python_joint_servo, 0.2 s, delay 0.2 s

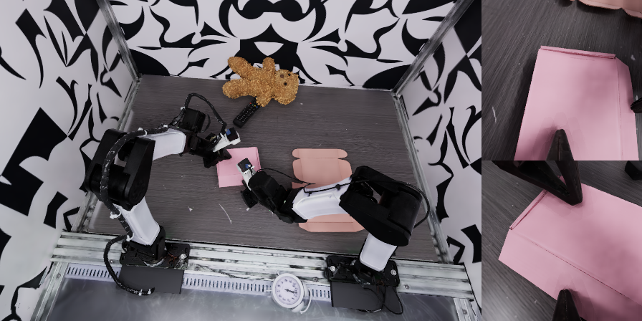R joints 61 105 42 24 15 12, 247 54 34, 58 51 -63, 67 -75 1, 0. L joints -14 100 52 -16 37 49, 330 119 57, 18 -67 -72, -95 -30 4, 0. Camera -120 46 840, 49 3 -87, 8 -100 1
right.servo_j([1.070, 1.839, 0.729, 0.411, 0.270, 0.210])
right.gripper.move(0.000)
left.servo_j([-0.247, 1.738, 0.913, -0.275, 0.654, 0.861])
left.gripper.move(0.000)

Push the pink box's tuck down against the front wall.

right.servo_j([1.047, 1.897, 0.746, 0.455, 0.250, 0.195])
left.servo_j([-0.258, 1.794, 0.914, -0.184, 0.638, 0.833])
